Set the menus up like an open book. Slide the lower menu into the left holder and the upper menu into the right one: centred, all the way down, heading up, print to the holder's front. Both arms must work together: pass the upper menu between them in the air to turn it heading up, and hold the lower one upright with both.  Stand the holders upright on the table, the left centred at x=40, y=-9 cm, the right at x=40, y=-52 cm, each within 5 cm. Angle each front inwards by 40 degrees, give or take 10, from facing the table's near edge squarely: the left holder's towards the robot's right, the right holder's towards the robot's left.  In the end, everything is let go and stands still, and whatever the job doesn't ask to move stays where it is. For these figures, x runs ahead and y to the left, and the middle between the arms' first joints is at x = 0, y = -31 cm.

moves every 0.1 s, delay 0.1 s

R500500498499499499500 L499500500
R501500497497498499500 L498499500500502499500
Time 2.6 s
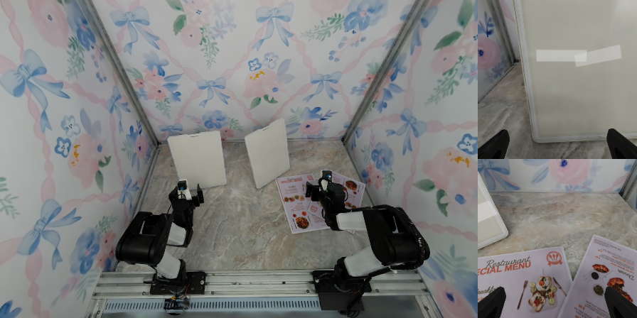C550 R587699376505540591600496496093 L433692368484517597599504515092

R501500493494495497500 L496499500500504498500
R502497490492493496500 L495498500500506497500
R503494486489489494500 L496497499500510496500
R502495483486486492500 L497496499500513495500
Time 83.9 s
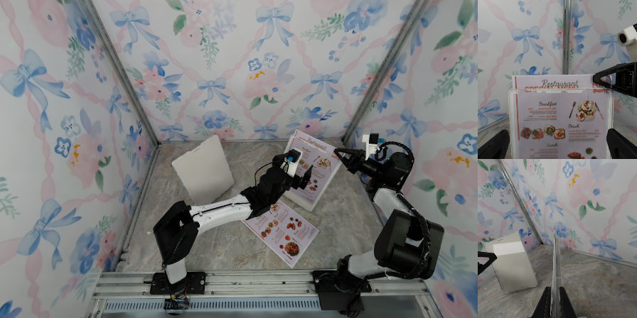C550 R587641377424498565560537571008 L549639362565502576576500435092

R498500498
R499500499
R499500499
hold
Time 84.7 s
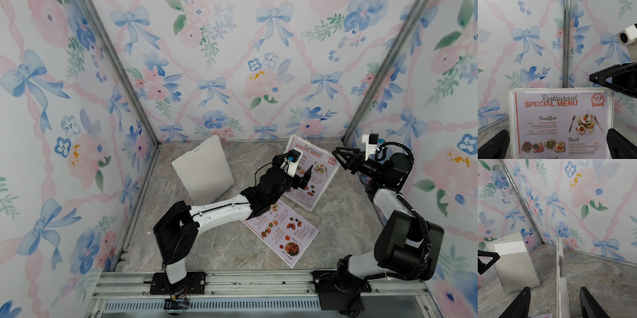C550 R586641376423497564559537572047 L549639362565502576576500435092

R502500502
R502499502
R502498501
R502497501
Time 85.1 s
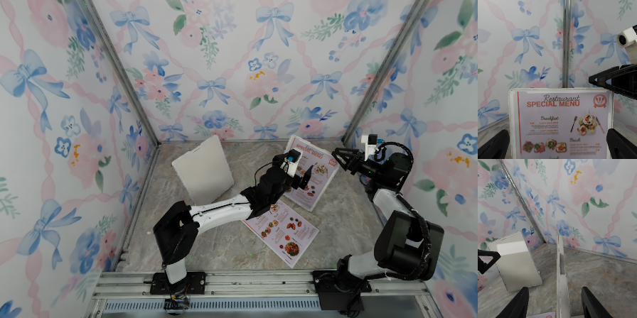C550 R586642376423498564558539571049 L549639362565502576576500435092

R502497501
R502497501
R502496501
R502496501
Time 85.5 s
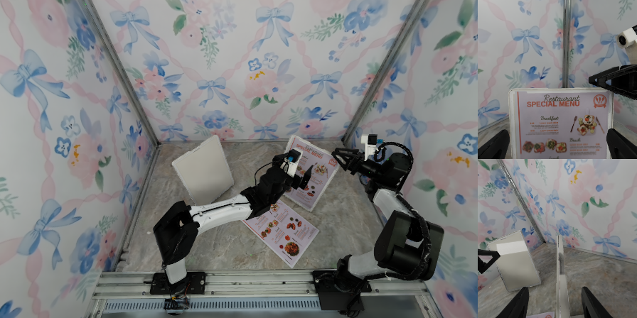C550 R586642376423498564558539571049 L549639362565502576576500435092

R501496501
R501497501
hold
hold
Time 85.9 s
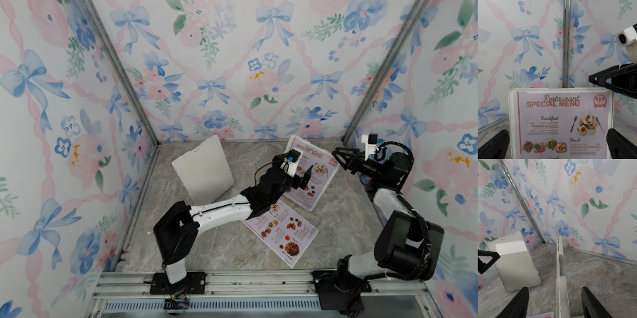C550 R586642376423498564559538571049 L549639362565502576576500435092

hold
R503498498501501499500 L495500498
R506498496500502499500 L489500496500501500500
R512496492500504497500 L476501491500502500494
R519495488499507497500 L462500486500503500494
R516497490499506497500 L466491487502503498500
R511499488496505498500 L464485487503503496494
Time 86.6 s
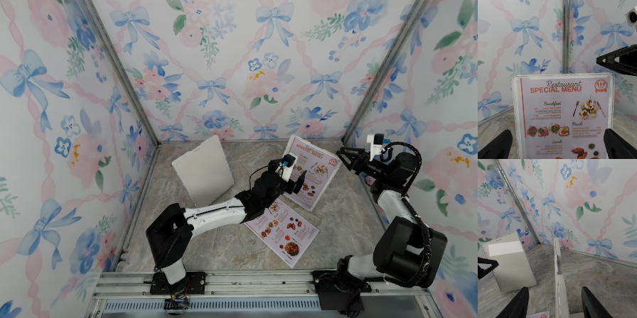C550 R590639373427499568564535569049 L543643359566506575575501434086

R509501486494506498500 L464489485502505496494
R510500484493507498500 L460498483501505498500
R503500479491508498500 L457496483501505498493
R495502477488508498500 L458494481502506498493
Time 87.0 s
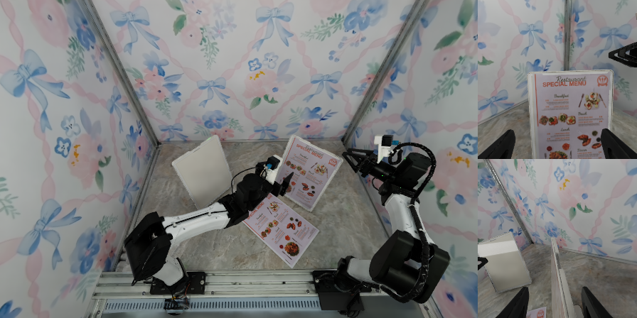C550 R593635369432503573570533563049 L531642355567504574574501432079

R490506476485508500500 L459496481502506498500
R484511478483508500500 L460500481501506499494
R478517480481508501500 L460504480500507500494
R476521483480508502500 L462507480499507501500
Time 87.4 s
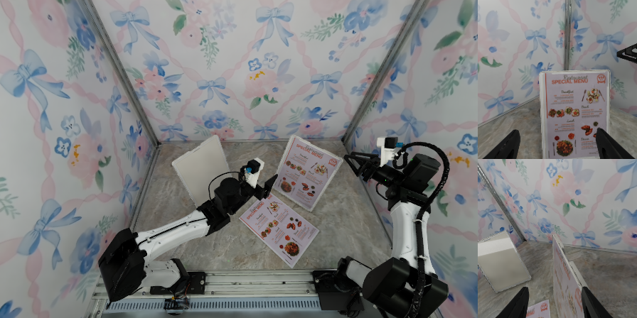C550 R590632361440512579577535553049 L517639351570501571571500430070

R473525487479509501500 L462508479499507502493
R474527491479510501500 L462510479498507502493
R475528494480511501500 L463513479498507502500
R478531497480512501500 L463514479497508502494
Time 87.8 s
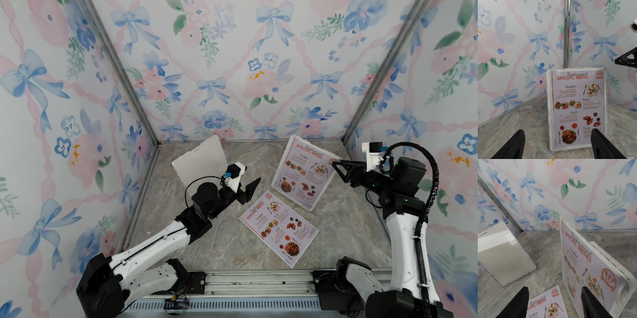C550 R579636355444526579581540543049 L503638346572499569569500428062

R479533499479514501500 L464516478497508503494
R480536501479514501500 L466516478497509503500
R478539501478516500500 L469517477496509503495
R477540501478517499500 L471518478495510503495
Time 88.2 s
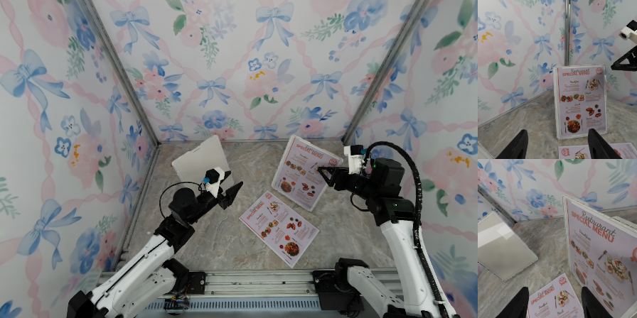C550 R568642353450539577584544531049 L489637342574497568568501426056

R482536501481516499500 L479519480495509503500
R484536502481518499500 L487519482495509502500
R482536503480519499500 L493517484495509502500
R481531503482516499500 L496518488494507502500
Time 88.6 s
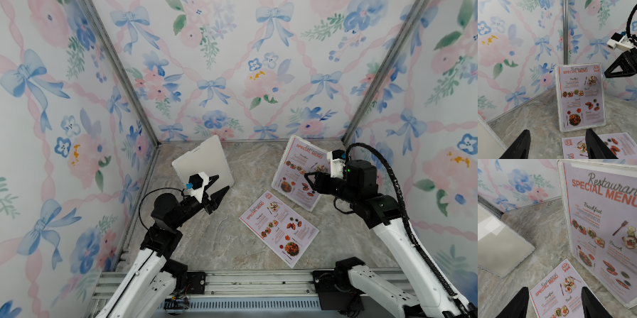C550 R558650351459554573588546516049 L480637337576497565565503424052

R479528502483516499500 L497515491495505501500
R479526502484517499500 L501512492496504500500
R479524501486515499500 L502512494497503500500
R477526500484516499500 L501511496497502500500
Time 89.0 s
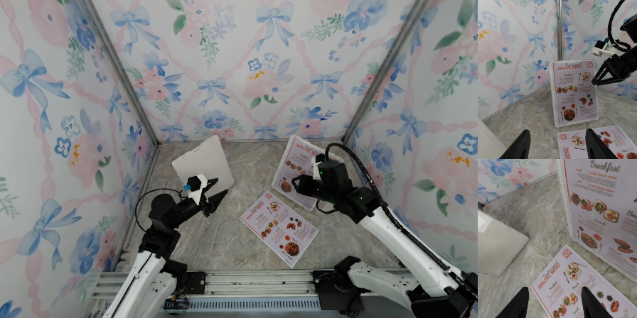C550 R548658350467567566590544500049 L479639335579498562562502421052

R476528499483517498500 L500510497497501500500
R477525499485515498500 L500508497
R477529499484515498500 L500507498
R477532499483516498500 L500505499
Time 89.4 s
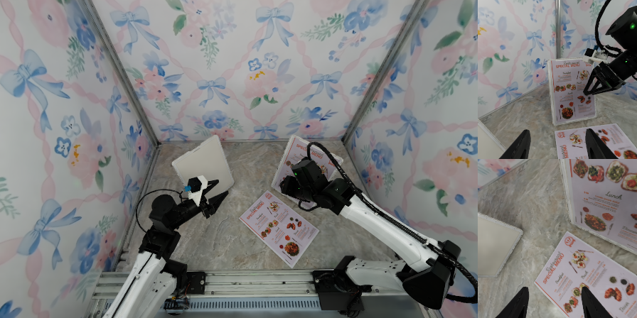C550 R540664349474576559590541486049 L479640335579499561561501421052

R479529499485514498500 L499503500
R480534500484514497495
R481538501482514497495
R484533502485512497500
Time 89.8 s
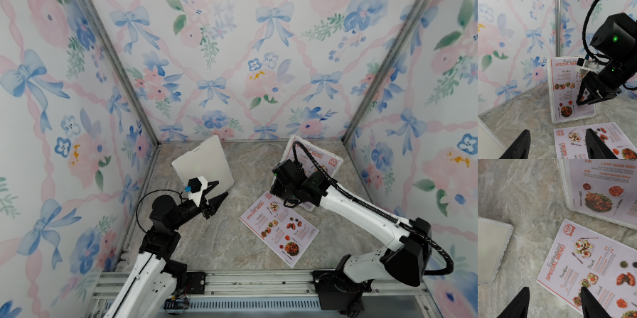C550 R532671349482585550589536471048 L479641335579500561561499421052

R484538502483512497494
R483541501482512497494
R484536501483510498500
R483542500481510497493
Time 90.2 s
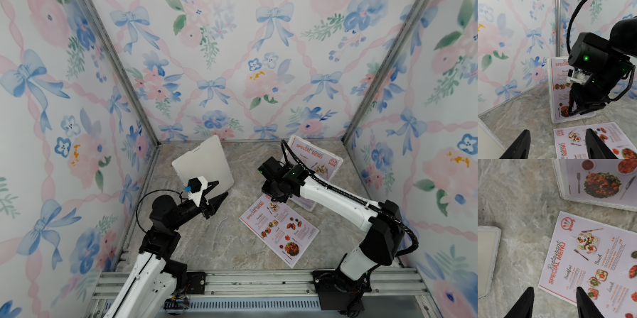C550 R525681353490592538585528455039 L479641334579500561561499421052

R483544498480511497494
R485538499482510497500
R486543498480511497494
R488543497479511496494
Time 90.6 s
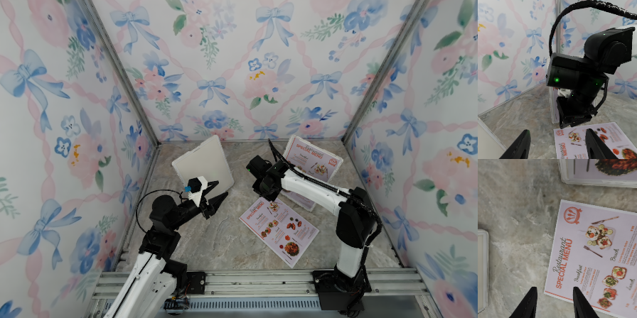C550 R519689356494596528582521446033 L479641335579500561561499421052

R489539496481510496500
R493539495482509496500
R498535493484508496500
R499532494485508496500
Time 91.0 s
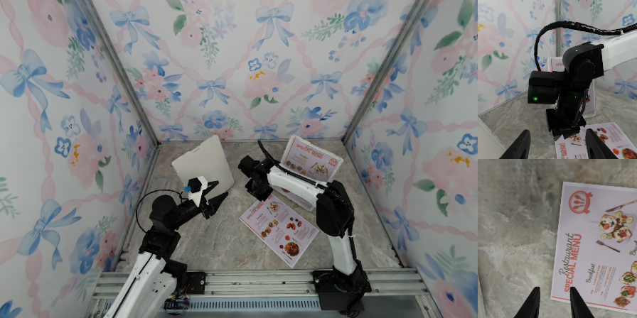C550 R512698357496599514577512438028 L479641335579500561561499421052

R500530494487507496500
R502529493488506496500
R504527492489505496500
R505525493490504496500
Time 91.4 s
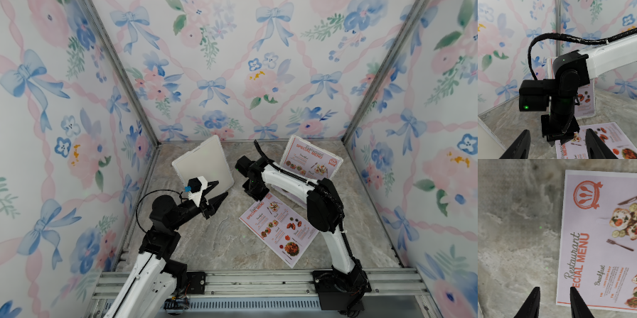C550 R510703358497600508575507434028 L479641335579500561561499421052

R505524494491504496500
R505523494492504496500
R505523493492504495500
R506523493492504496500
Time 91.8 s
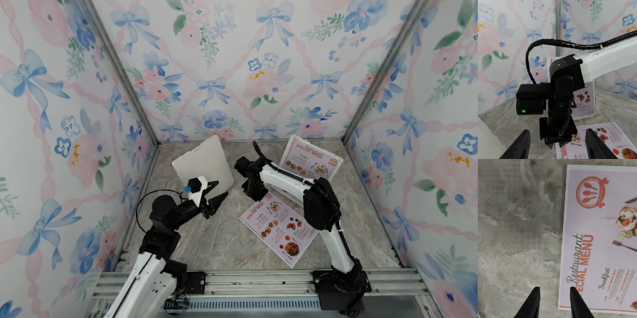C550 R509706359497600506574506433028 L479641335579500561561499421052

R506522493492503496500
R507520492492503496500
R507518492493503496500
R507517492493503496500
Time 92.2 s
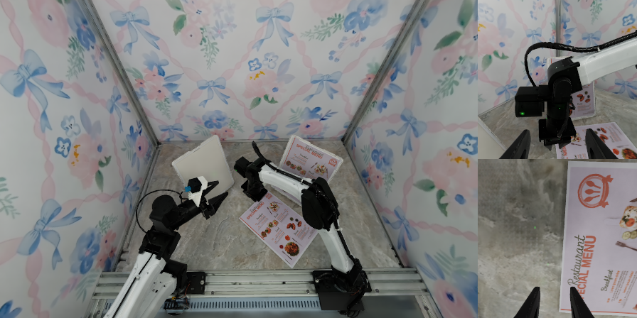C550 R509707359497600505574505432028 L479641335579500561561499421052

R508517492493503496500
R508517492493503496500
R507515493494502496500
R506510494496502497500
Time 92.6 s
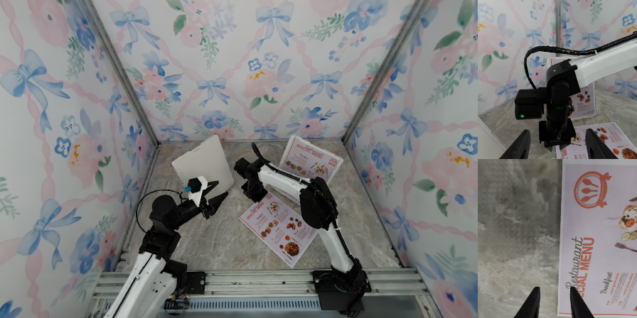C550 R509709358499600502573502431028 L479641335579500561561499421052

R503504496
R502501498
R501500498
R501500499
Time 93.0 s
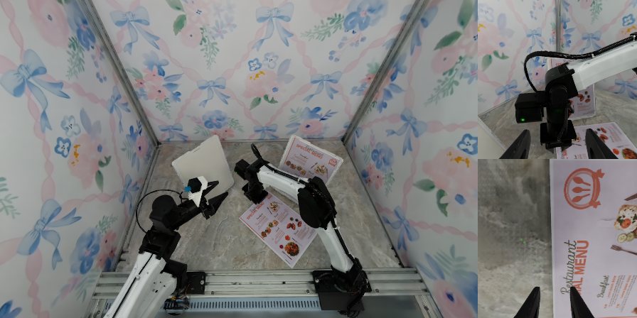C550 R510711358501600499572499430028 L479641335579500561561499421052

hold
R501503500
R501506501
R501507502
R500508504
R499510506
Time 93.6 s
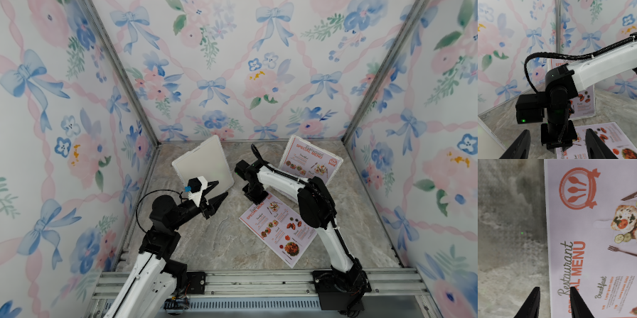C550 R511712357501600498571498430028 L479641335579500561561499421052

R499511505500500500500
R499513504
R499513504
R498510504
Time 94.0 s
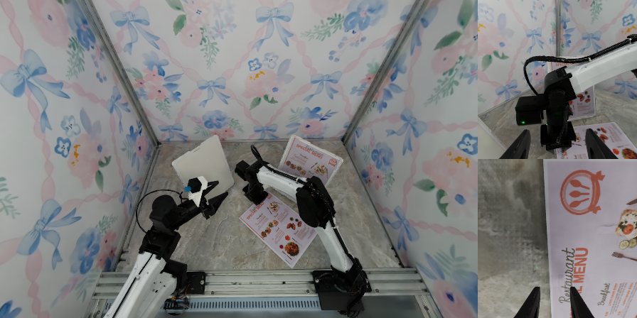C550 R511714358502600498571497430028 L479641335579500561561499421052

R498511504
R498512503
R499512503
R499513503
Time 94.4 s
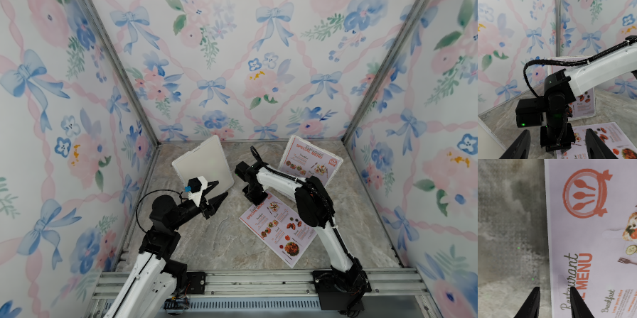C550 R511716358502600498571497430028 L479641335579500561561499421052

R498513503
R498512503
R498512503
R498513503
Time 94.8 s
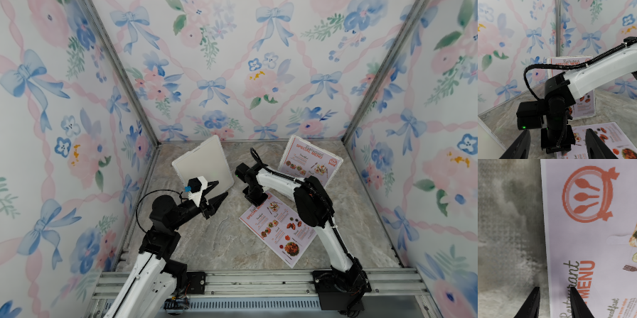C550 R511718358502600498571497430028 L479641335579500561561499421052

R500500500500500500500
hold
R500499500
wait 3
R500501500
R500501500500500500472
R500501500500500500472
R499501501500500500488
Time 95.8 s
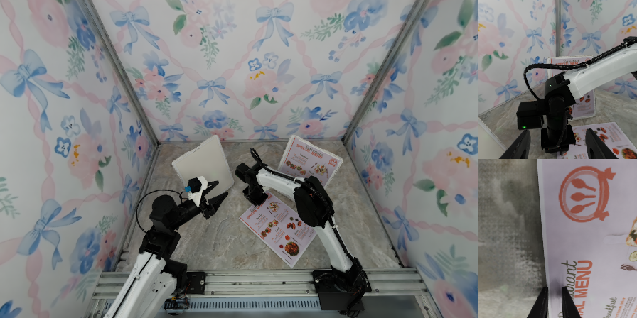C550 R511718358502600497571496429010 L479641335579500561561499421052

R500502500500500500493
R500501500500500500493
R500501500500500500493
R500501500
R500501500
R500500500
R499500500
R499496500501500501493
R500492500
R500484499502501501493
R500475498503501502493
R499463497504502503493
R499451495506502503493
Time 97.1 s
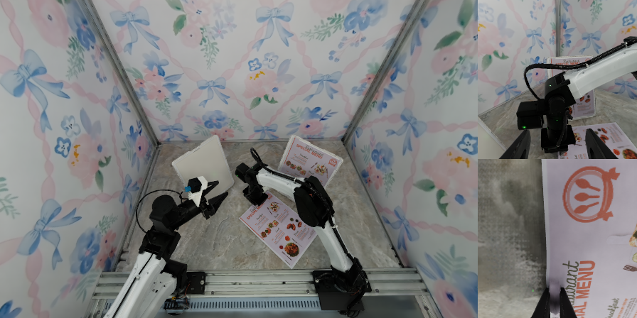C550 R511718357502600497570496429008 L479641335579500561561499421052

R499438495509503505493
R498431495511503506493
R498425493513504507493
R498423491514504506493
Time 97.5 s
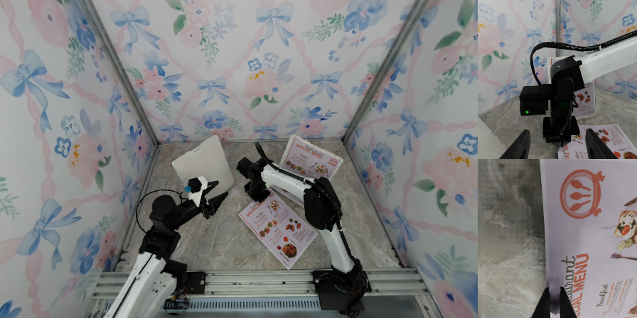C550 R512705356498600502567503426008 L479641335579500561561499421052

R498421491515505507493
R498419492517507508493
R498418493519508509493
R498418494520509510493
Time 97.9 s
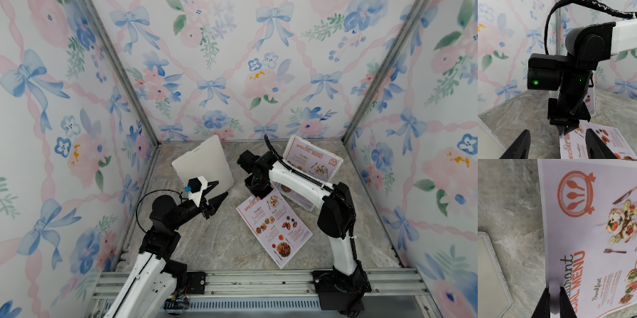C550 R510685354492599514563516424008 L479641335579500561561499421052

R498419495521510512493
R498422496521511512493
R499427497520511512493
R498430499519511512493
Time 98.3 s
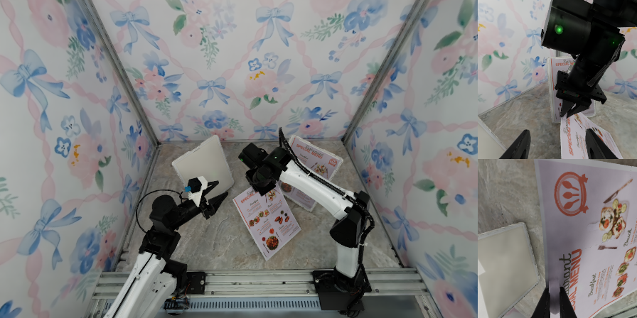C550 R509666351484594531554534423008 L479641335579500561561499421052

R499438500517510512493
R500443501516509511493
R501450500515508510493
R501453500514507509493
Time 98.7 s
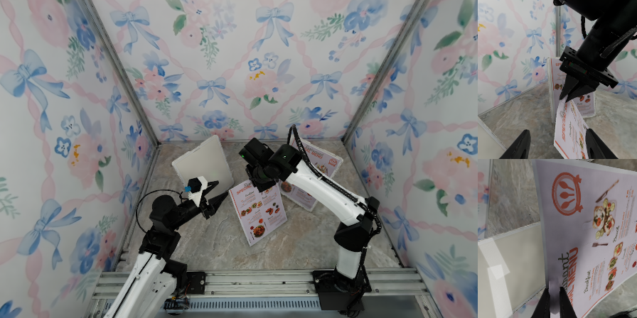C550 R507654351480589542544546423008 L479641335579500561561499421052

R502458500512505508493
R502462500511504508493
R503468500509503507493
R503472499508502505493
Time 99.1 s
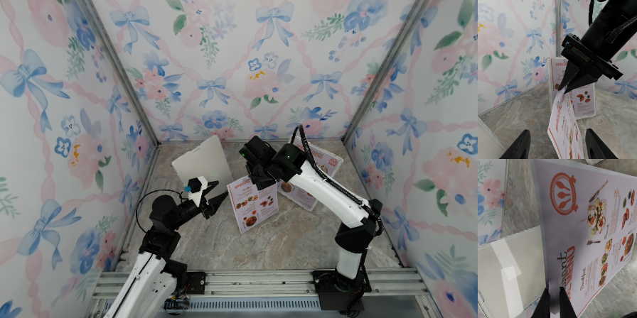C550 R506648352479585549538553424008 L479641335579500561561499421052

R502473499508501505493
R502474499507500505493
R502474499507500505493
R501474498507500505493
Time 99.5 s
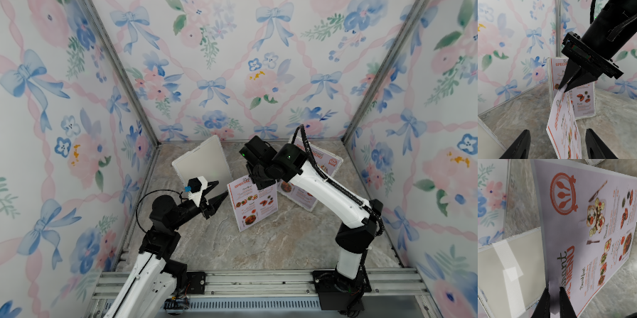C550 R507648352479584549537554424008 L479641335579500561561499421052

R501476498507500504493
R501483499505500503493
R501492501503500502493
R499500503
